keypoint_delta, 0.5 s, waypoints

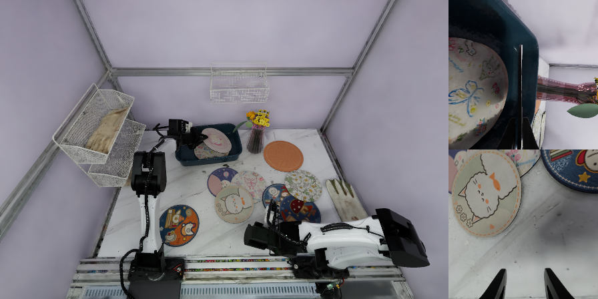R 133 801 250, -18 86 48, 91 33 -24, 39. L -96 756 703, 75 44 49, 45 -89 11, 5. Camera 877, 0 77 64, 100 0 0

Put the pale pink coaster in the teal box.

R500500500504502499496499501 L498534500502493508475533500
